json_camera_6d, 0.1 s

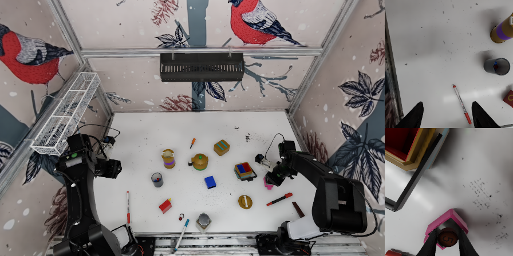R 367 245 897, -12 54 83, 70 -55 46, 24. L -323 163 765, 8 26 96, 99 12 -11, 60. Camera 883, -1 -64 -77
{"right": {"position": [0.367, 0.245, 0.897], "rotation": [-0.701, -0.639, 0.317, 0.703, -0.545, 0.457], "gripper": 0.024}, "left": {"position": [-0.323, 0.163, 0.765], "rotation": [0.147, -0.957, 0.248, 0.986, 0.122, -0.113], "gripper": 0.060}}

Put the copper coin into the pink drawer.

{"right": {"position": [0.367, 0.245, 0.898], "rotation": [-0.700, -0.639, 0.319, 0.704, -0.543, 0.457], "gripper": 0.022}, "left": {"position": [-0.323, 0.163, 0.765], "rotation": [0.147, -0.957, 0.248, 0.986, 0.122, -0.113], "gripper": 0.060}}
